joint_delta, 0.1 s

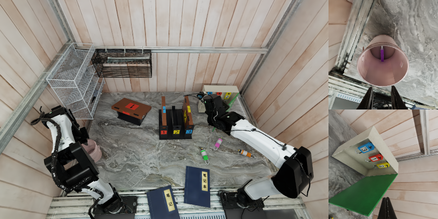R joints 31 86 71 -22 52 -36, 408 -220 277, 82 -42 -39, 14 -51 85, 0. L joints 35 95 84 -78 1 5, 248 475 159, 1 0 -100, 49 -87 1, 25. Camera -106 90 878, 62 -3 -78, -4 -100 1

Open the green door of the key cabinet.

R521625660224591810500 L500500500500500500501
